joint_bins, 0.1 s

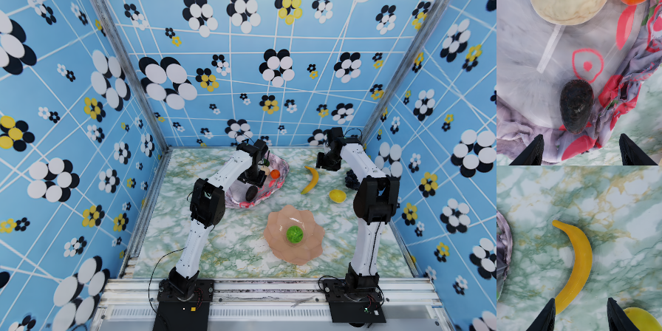R joints 3 123 112 -59 -1 13, 497 -283 123, 32 2 -95, -17 -98 -8, 47. L joints -31 133 127 -76 0 -8, 413 54 105, 10 -7 -99, -39 -92 3, 70. Camera -123 72 888, 64 0 -77, 0 -100 -1

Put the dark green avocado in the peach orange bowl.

128 128 128 128 128 128 132 130 135 134 126 132 122 213
